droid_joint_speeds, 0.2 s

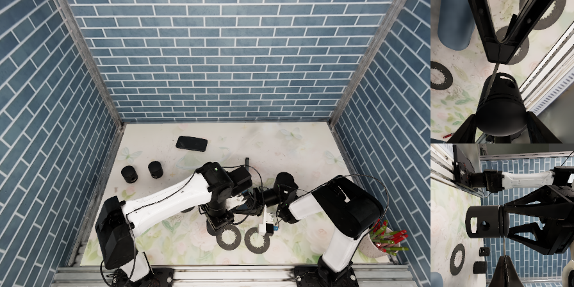R joints 31 103 28 73 -79 -92, 182 -8 159, -33 94 0, 0 1 100, 2. L joints -60 94 86 -83 0 0, 144 59 175, -1 1 -100, -86 -51 1, 56. Camera -130 62 889, 64 0 -77, -1 -100 0

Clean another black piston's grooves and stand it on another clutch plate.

[0.00, -0.03, -0.01, -0.01, -0.01, 0.00, 1.00, -0.02, -0.01, -0.01, 0.01, -0.03, -1.53, 0.83]
